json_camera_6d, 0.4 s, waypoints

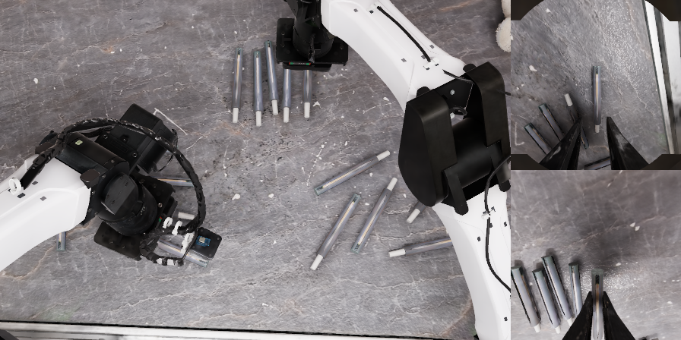R 83 -167 912, 2 20 98, 100 4 -3, 13. L -136 87 799, 18 39 90, -40 87 -29, 35. Camera 838, 0 -33 -94
{"right": {"position": [0.083, -0.167, 0.912], "rotation": [0.044, -0.979, 0.201, 0.999, 0.040, -0.025], "gripper": 0.013}, "left": {"position": [-0.136, 0.087, 0.799], "rotation": [0.899, 0.312, -0.308, -0.402, 0.867, -0.293], "gripper": 0.035}}

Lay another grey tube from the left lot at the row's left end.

{"right": {"position": [0.080, -0.166, 0.911], "rotation": [0.042, -0.980, 0.196, 0.999, 0.038, -0.025], "gripper": 0.000}, "left": {"position": [-0.139, 0.091, 0.796], "rotation": [0.904, 0.301, -0.304, -0.394, 0.863, -0.316], "gripper": 0.035}}
